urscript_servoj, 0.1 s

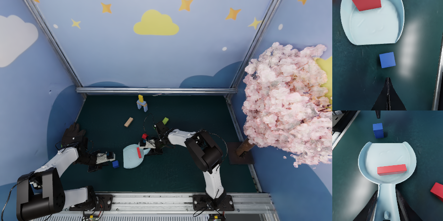R joints 39 115 68 -20 -40 -56, 259 42 32, -18 68 -71, 98 21 -4, 32. L joints 14 76 34 -50 27 95, 181 270 41, 7 -45 -89, -99 -17 0, 0. Camera -87 -57 894, 61 -1 -79, 0 -100 1
servoj([0.6787, 1.9997, 1.1938, -0.3505, -0.6914, -0.9715]) # right
rq_move(170) # right
servoj([0.2465, 1.3333, 0.5982, -0.8774, 0.4797, 1.6544]) # left
rq_move(255) # left

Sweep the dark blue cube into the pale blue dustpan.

servoj([0.6933, 2.0140, 1.2110, -0.3509, -0.6918, -0.9854]) # right
rq_move(255) # right
servoj([0.2501, 1.3533, 0.5455, -0.8088, 0.4999, 1.6515]) # left
